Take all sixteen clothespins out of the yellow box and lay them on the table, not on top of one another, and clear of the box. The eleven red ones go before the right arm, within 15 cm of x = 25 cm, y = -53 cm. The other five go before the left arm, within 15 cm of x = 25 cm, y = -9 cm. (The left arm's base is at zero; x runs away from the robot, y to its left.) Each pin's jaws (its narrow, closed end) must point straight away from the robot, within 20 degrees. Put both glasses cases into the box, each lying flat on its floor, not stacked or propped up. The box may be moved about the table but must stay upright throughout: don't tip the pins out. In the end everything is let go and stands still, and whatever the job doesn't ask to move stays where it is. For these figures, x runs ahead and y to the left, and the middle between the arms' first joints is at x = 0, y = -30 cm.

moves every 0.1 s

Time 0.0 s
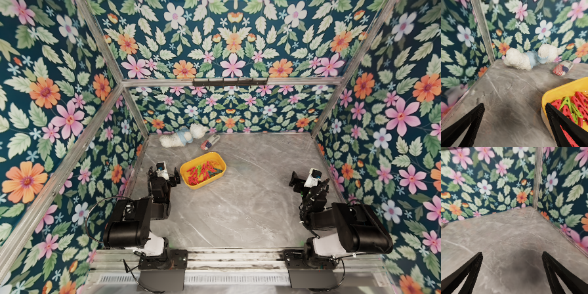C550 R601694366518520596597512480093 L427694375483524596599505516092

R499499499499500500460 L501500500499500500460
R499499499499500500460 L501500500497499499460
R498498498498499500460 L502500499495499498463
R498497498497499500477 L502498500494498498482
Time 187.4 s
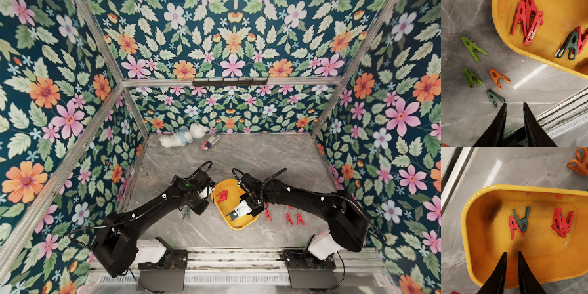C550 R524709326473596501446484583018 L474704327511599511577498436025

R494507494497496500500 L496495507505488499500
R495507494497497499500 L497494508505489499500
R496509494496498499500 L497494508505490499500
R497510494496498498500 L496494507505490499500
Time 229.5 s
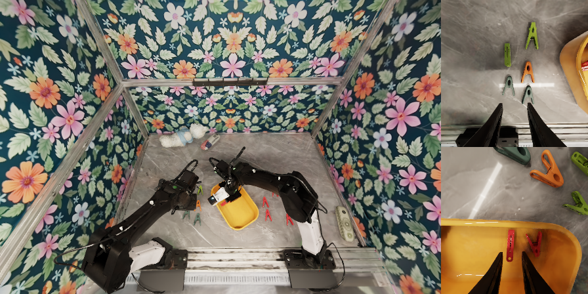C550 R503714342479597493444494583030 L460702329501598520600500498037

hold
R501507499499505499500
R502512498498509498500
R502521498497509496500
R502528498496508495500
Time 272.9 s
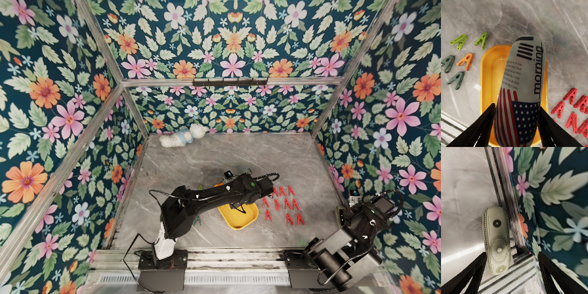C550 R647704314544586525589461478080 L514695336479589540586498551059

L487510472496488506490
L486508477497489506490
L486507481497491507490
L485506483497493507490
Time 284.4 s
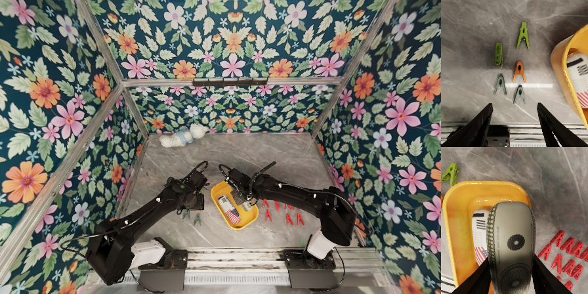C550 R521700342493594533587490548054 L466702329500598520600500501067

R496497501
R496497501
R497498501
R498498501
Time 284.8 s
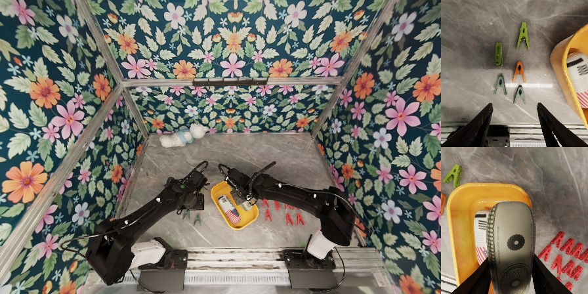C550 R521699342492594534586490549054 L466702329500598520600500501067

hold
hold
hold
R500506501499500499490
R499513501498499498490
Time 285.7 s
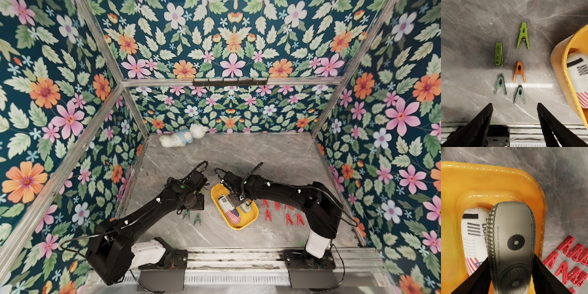C550 R520710342498596529584486552054 L466702329500598520600500501067

R503523500497500495490
R503522500496500495490
R504520499496500494490
R503515500497500495490
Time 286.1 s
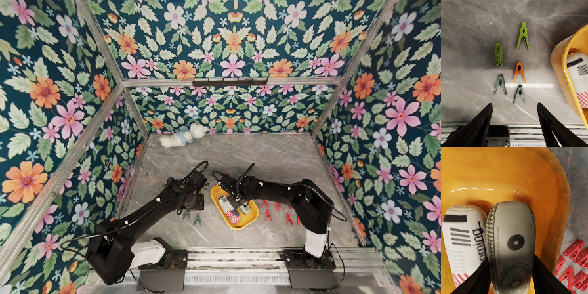C550 R520717342503597525583483554054 L466702329500598520600500501067

R503512500498501496490
R504511499498501497490
R505510499498501497490
R505509499498501497490
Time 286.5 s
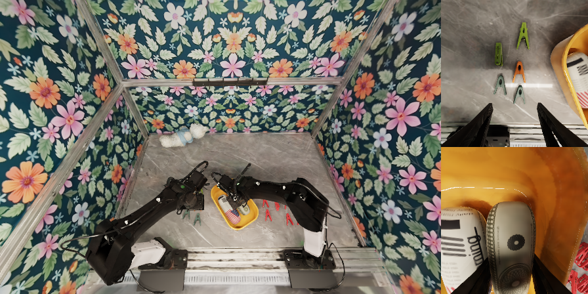C550 R519720343505597524582482554054 L466702329500598520600500501067

R505510499498501496490
R504509499498501497490
R505507499498501497490
R505505498498501498490
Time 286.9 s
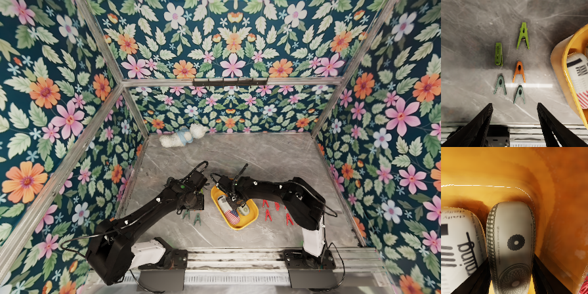C550 R519722343506597523582482554054 L466702329500598520600500501067

R505503499499501498514
R505503498499501498509
R505503498499501498506
R506503498
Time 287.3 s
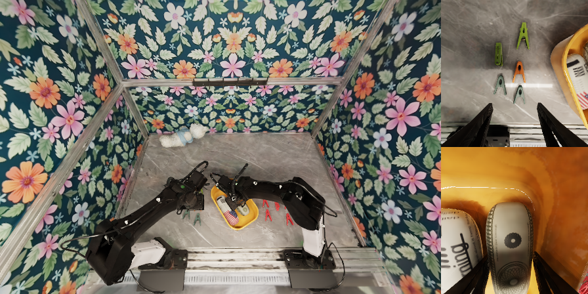C550 R519722343506597523582482554063 L466702329500598520600500501067

R506503498
R506503498
R506503498
R506502498
R505502498
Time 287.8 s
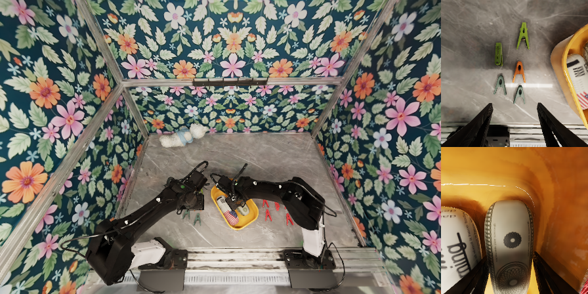C550 R519722343507597523582481554063 L466702329500598520600500501067

R504501499
R503501499
R503501499
R502501499
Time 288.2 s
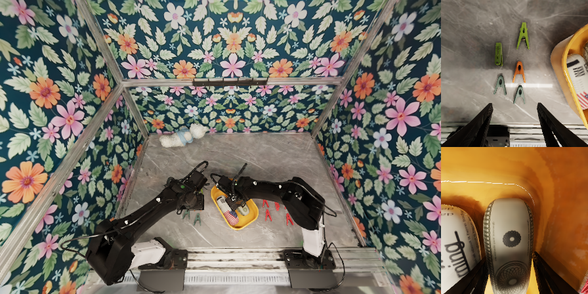C550 R520722342508597522582481554063 L466702329500598520600500501067

R502501499
hold
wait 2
R499493500
R499486499
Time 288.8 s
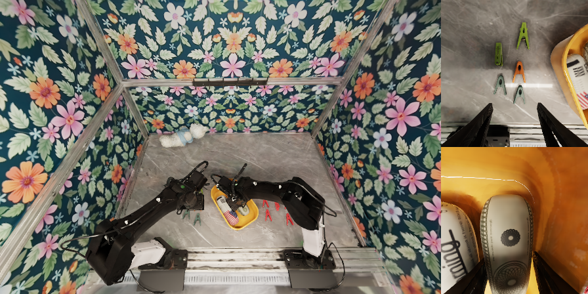C550 R521722342509597522582480554063 L466702329500598520600500501067

R498473499502500503500
R497459499504500506500
R495443501506500510500
R493434503508500512500
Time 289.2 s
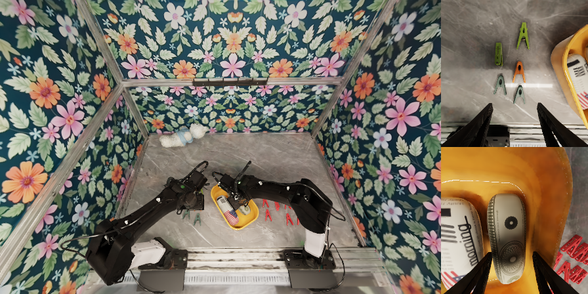C550 R522714341506597524583482553063 L466702329500598520600500501067

R498441501506501510500
R503451500504502507500
R518470496501506505500
R530483494499510504500
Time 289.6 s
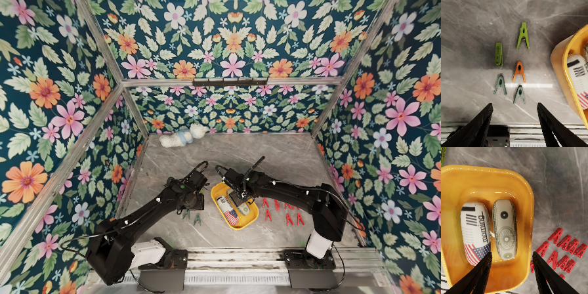C550 R524702341501596528585485551063 L466702329500598520600500501067

R540492492498512504500
R543496491497513505500
R527495493498509505500
R524495493499509506500
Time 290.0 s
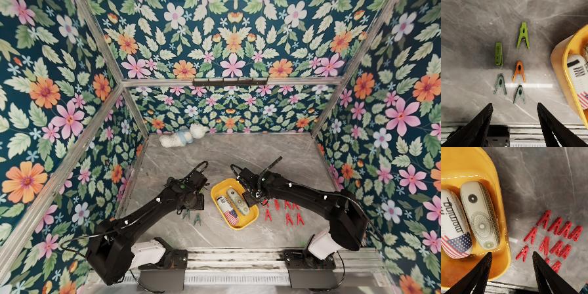C550 R538702338504597525590485540063 L466702329500598520600500501067

R526496493499510507500
R524497493499509507500
R527495496500510507500
R528496495500510508500
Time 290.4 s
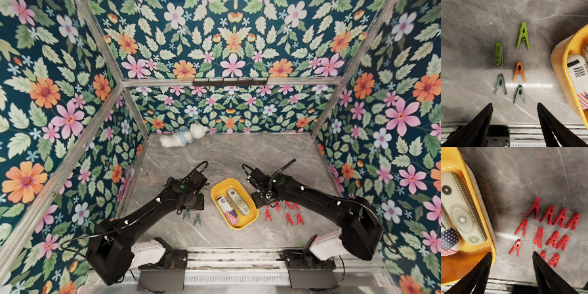C550 R547702336505597523594488531063 L466702329500598520600500501067

R527498494500509507500
R529497494500510507500
R529496495500510507500
R522497496500507506500
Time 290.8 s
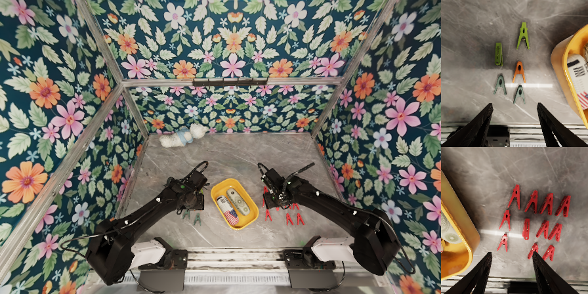C550 R561703334505598521598492515063 L466702329500598520600500501067

R522496495500506506500
R520496494500505506500
R517497494500504505500
R516496495500503505500
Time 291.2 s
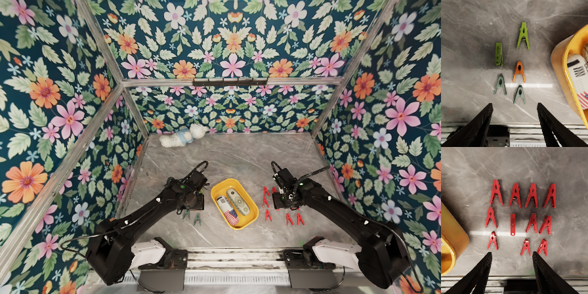C550 R570703332504598520600495506063 L466702329500598520600500501067

R512497496500501504500
R511497496500501504500
R509497497500500504500
R505496498500499504500
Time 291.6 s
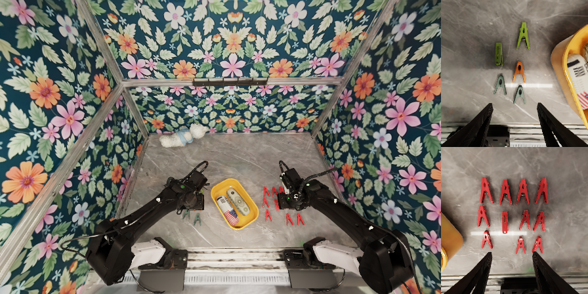C550 R575703331503598519600496501063 L466702329500598520600500501067

R504497498501499504500
R503497498501499504500
R504497498501499503500
R504496499501499503500
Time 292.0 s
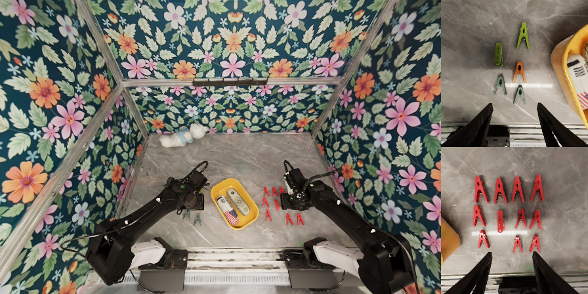C550 R577703330503598518600497499063 L466702329500598520600500501067

R502496499501499503500
R500497499501498503500
R497497500501497503500
R497497500502497503500
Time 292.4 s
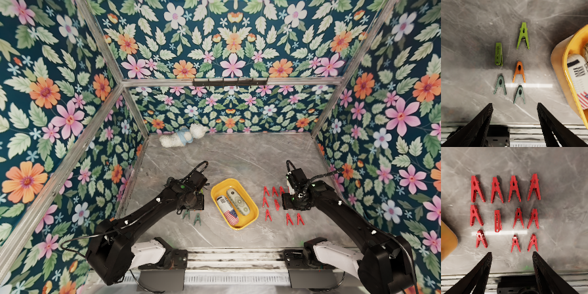C550 R579703330503598518600497498063 L466702329500598520600500501067

R496497501502497503500
R496497501502498503500
R497497502502498503500
R498498502
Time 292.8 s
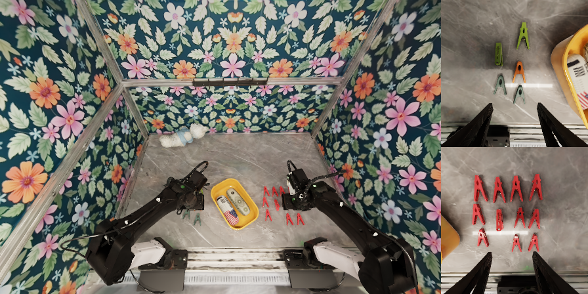C550 R578703330501598519600499500063 L466702329500598520600500501067

R498498502
hold
hold
hold
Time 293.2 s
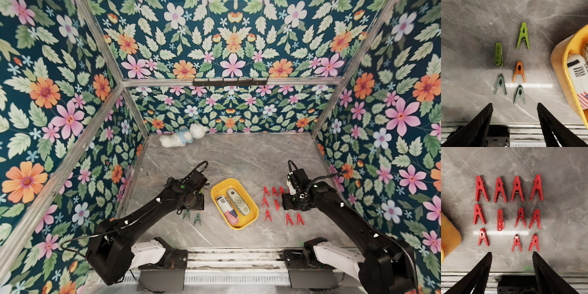C550 R578702330500598519600500500063 L466702329500598520600500501067

hold
hold
hold
hold
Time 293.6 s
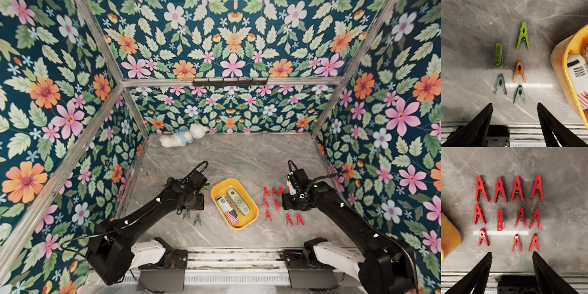C550 R578702330500598519600500500063 L466702329500598520600500501067

hold
hold
hold
hold
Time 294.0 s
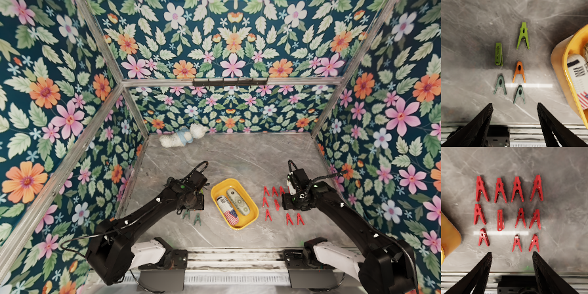C550 R578702330500598519600500500063 L466702329500598520600500501067

hold
hold
hold
hold
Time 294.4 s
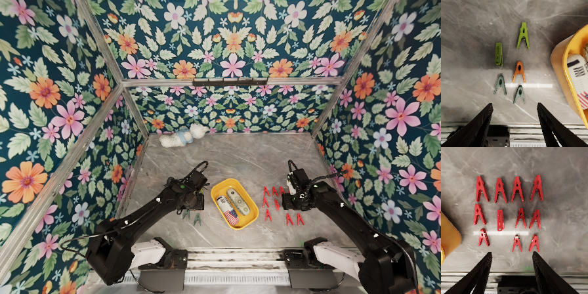C550 R578702330500598519600500500063 L466702329500598520600500501067

done
